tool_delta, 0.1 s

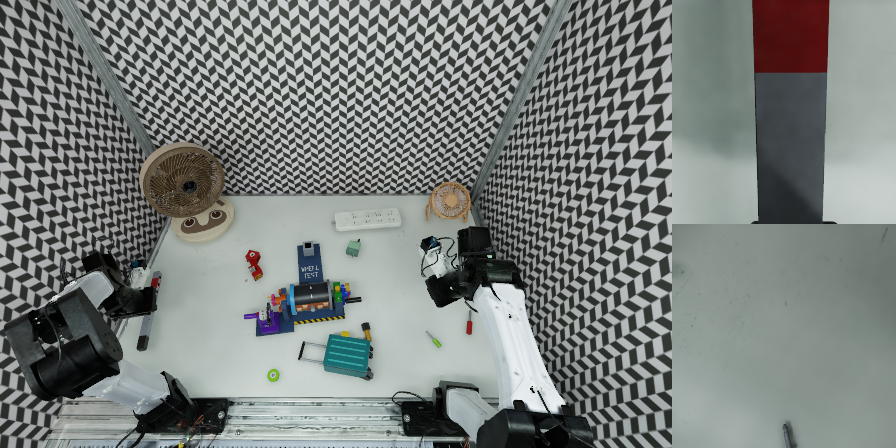R 233 686 361, -17 91 38, 91 0 42, 16. L -529 814 371, -5 97 24, 98 1 18, 18. Camera 871, -1 77 64, 100 1 0

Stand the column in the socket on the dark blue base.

R500500500500500500500 L459511481497501507485
